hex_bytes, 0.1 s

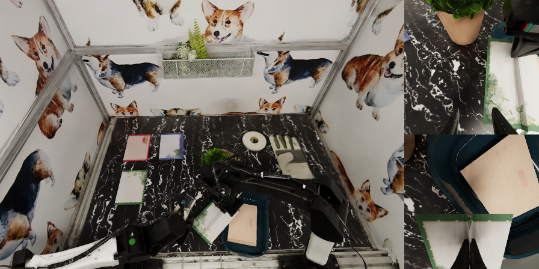R 77 784 299, 0 100 -1, 72 -1 -69, 2. L -55 756 260, 45 65 61, 81 0 -59, 41. Camera 894, 0 77 64, 100 1 0

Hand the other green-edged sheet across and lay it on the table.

800800800800800800FFF8008008008008008008D1
